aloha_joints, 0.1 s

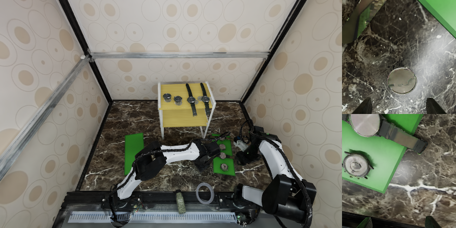R joints -15 70 50 -70 1 -33, 176 -354 109, -1 -1 -100, 30 -95 0, 55. L joints -68 125 97 -51 -2 -8, 183 -121 45, 10 -16 -98, -85 -52 0, 58. Camera -119 53 876, 64 0 -77, 0 -100 1
[-1.183, 2.175, 1.691, -0.897, -0.042, -0.145, 0.62, -0.254, 1.219, 0.880, -1.216, 0.014, -0.576, 0.58]

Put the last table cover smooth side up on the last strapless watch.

[-1.186, 2.195, 1.666, -0.854, -0.039, -0.151, 0.62, -0.254, 1.219, 0.880, -1.216, 0.014, -0.576, 0.58]
